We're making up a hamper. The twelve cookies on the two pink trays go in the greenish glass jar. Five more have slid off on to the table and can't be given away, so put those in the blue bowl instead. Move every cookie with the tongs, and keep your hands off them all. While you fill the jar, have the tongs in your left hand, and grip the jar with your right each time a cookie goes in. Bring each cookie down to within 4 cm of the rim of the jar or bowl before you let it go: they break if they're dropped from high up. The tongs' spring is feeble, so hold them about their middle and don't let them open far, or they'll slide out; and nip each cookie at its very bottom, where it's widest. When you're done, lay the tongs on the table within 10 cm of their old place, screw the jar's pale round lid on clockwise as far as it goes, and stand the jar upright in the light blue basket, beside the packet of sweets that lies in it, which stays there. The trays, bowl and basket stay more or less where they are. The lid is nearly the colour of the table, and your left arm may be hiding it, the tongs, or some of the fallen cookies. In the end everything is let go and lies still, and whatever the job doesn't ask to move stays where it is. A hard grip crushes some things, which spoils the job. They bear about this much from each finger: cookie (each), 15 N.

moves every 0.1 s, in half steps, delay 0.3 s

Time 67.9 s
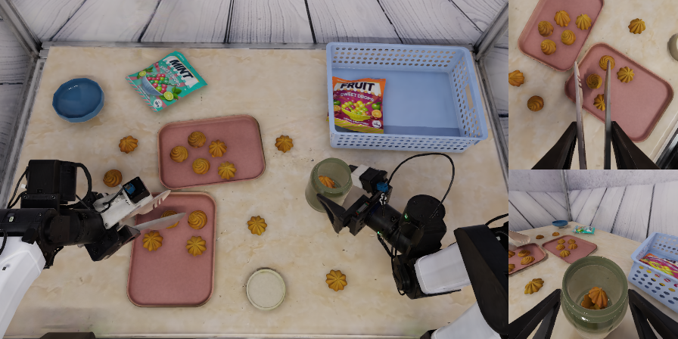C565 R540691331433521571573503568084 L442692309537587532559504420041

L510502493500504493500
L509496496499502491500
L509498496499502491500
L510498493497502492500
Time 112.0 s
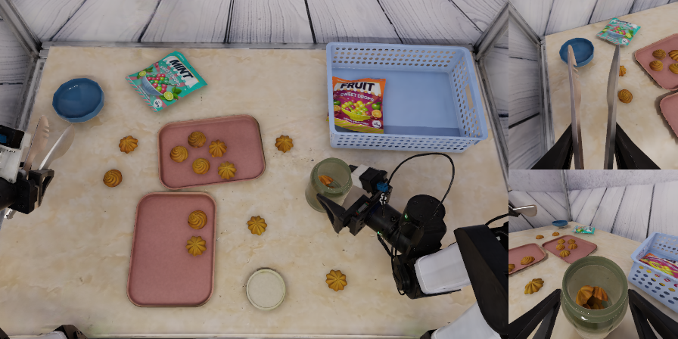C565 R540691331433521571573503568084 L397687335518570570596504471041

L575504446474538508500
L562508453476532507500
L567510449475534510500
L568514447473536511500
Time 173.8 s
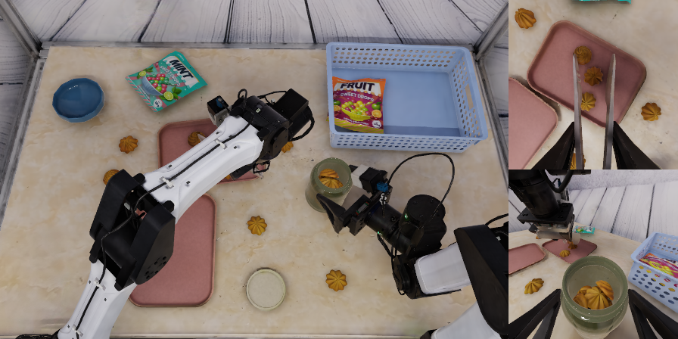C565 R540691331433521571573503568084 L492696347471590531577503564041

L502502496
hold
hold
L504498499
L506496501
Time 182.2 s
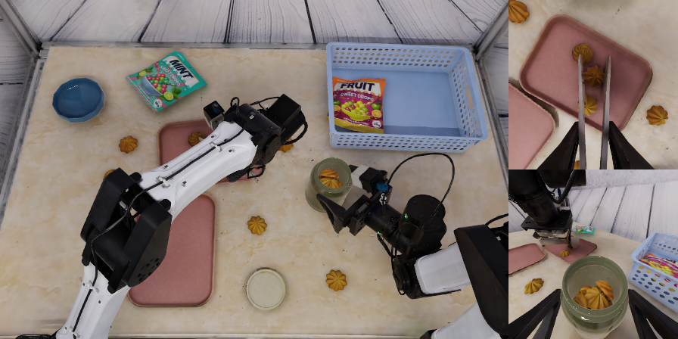C565 R540691331433521571573503568084 L491700348473591532577500563033

L505426475501532504500
L500436461499546506500
L505442458501554504500
L512456460502560503500
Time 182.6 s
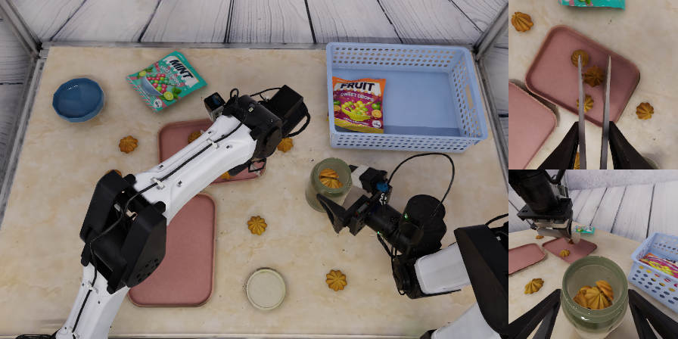C565 R540691331433521571573503568084 L492693348475590534579499561033

L524468464503562501500
L530476470503564498500
L532478473504564495500
L533478477504564495500
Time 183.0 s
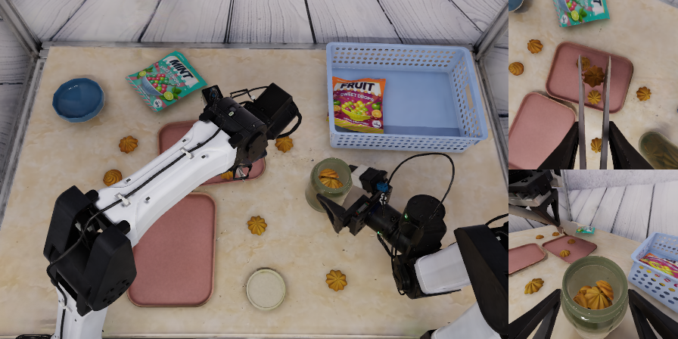C565 R540691331433521571573503568084 L488683343479589540591503542033

L535476481504566492500
L538476484504566492500
L536478485503566491500
L535478488505566489500
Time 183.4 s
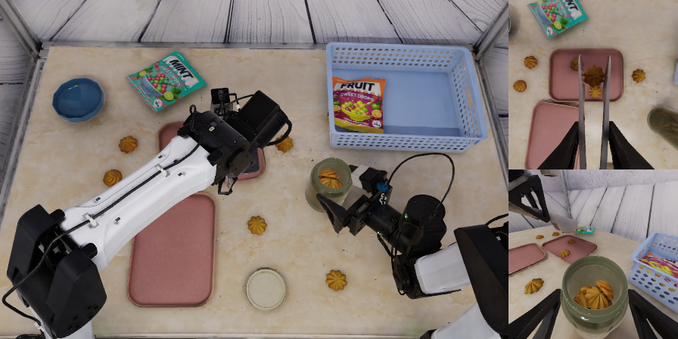C565 R540691331433521571573503568084 L488679339489589544599505515033

L530480491505566489500
L530478494505564489500
L534478496505566487500
L538478498505566487500
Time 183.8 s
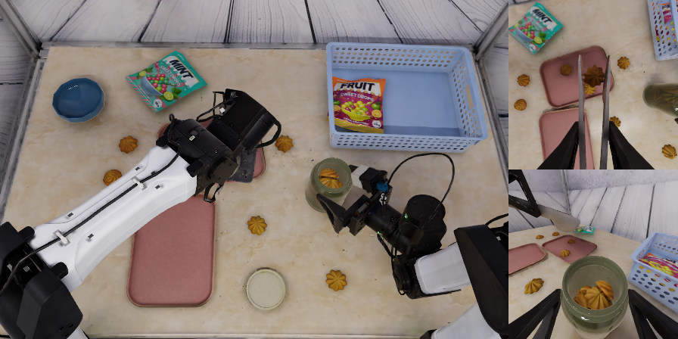C565 R540691331433521571573503568084 L489675336503589546599505485033

L538478496505568487500
L552472494504566485500
L561466490506566484500
L584456481506550484500
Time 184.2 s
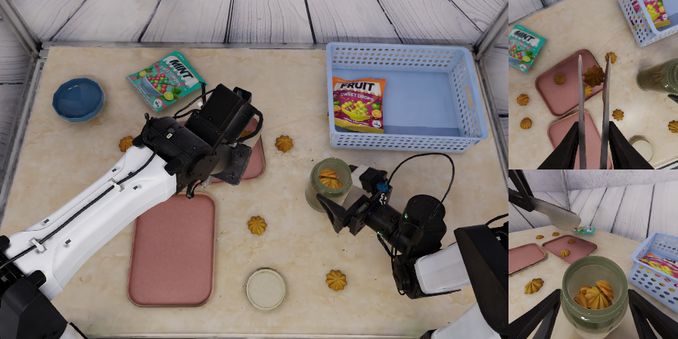C565 R540691331433521571573503568084 L489672336516589543591504459033

L600450473506534484500
L609456464503520486500
L596480463498516489500
L588500466493508493500
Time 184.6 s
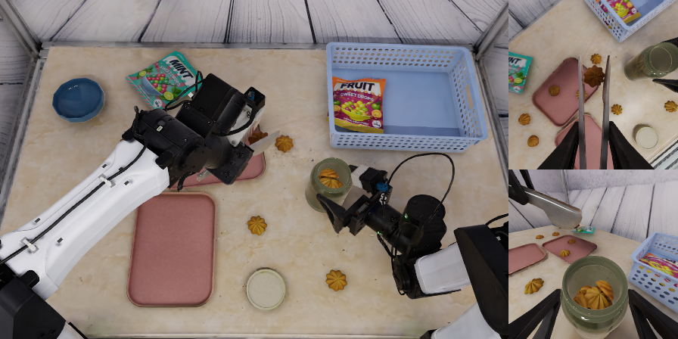C565 R540691331433521571573503568084 L493668336527588540579504439033

L585504469494502495500
L594500467495500493500
L585498471497500492500
L577506471497500492500
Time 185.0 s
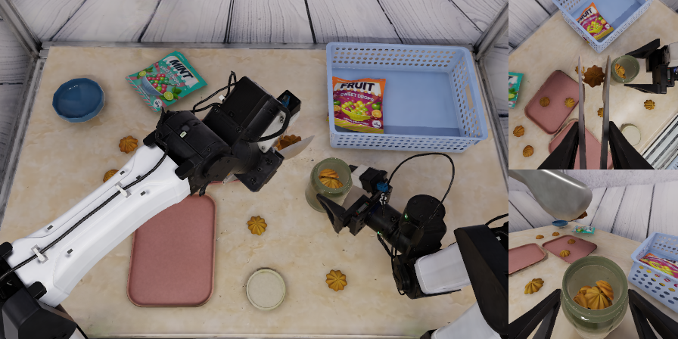C565 R540691331433521571573503568084 L506662330532586538573503432033

L566516479495498493500
L564522483495496493500
L560522485497498492500
L559518484497500492500
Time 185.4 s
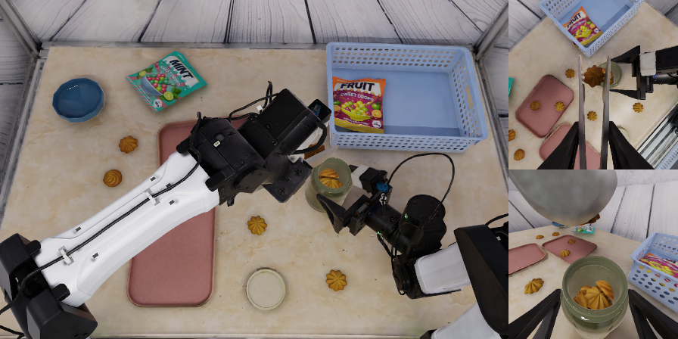C565 R540691331433521571573503568084 L516661325533586538572503431033

L553512488499500491500
L547512494500500490500
L543516495499500491500
L543520495499500491500
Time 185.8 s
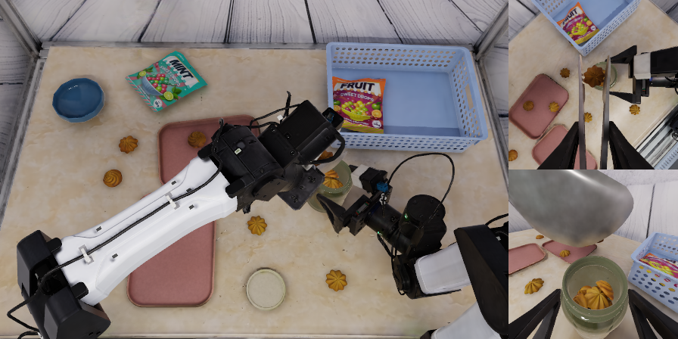C565 R540691331433521571573503568084 L521663323531587537573503432033

L544524494499502491500
L547526494500502490500
L544522494500502490500
L540522495499502491500
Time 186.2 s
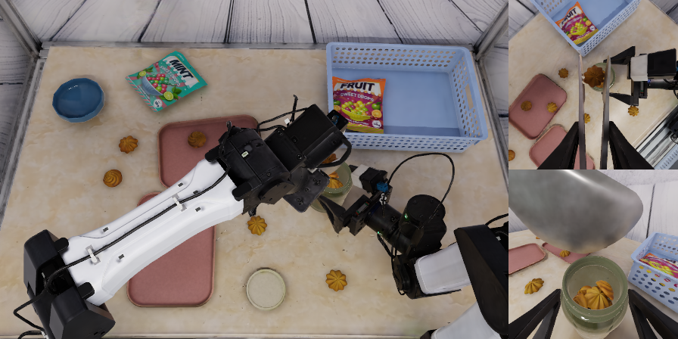C565 R540691331433521571573503568084 L522664322531588537574503433033

L534524496497502492500
L532524497497502492500
L532524497498502494500
L532522497497502492500
